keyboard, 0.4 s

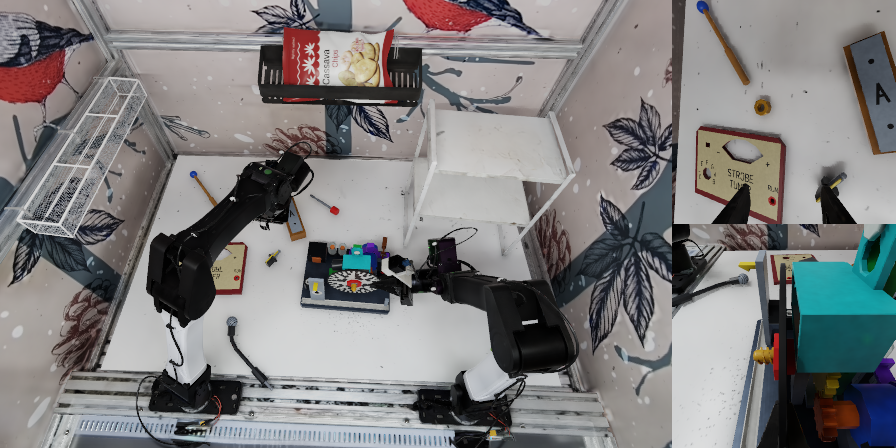R 97 847 366, -94 34 8, 9 0 100, 3. L -192 772 529, -38 85 37, 92 37 8, 45. Camera 932, 0 84 54, 100 0 0

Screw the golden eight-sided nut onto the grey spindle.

R> x3 L> a27 f16 w12 q15 l7 x1
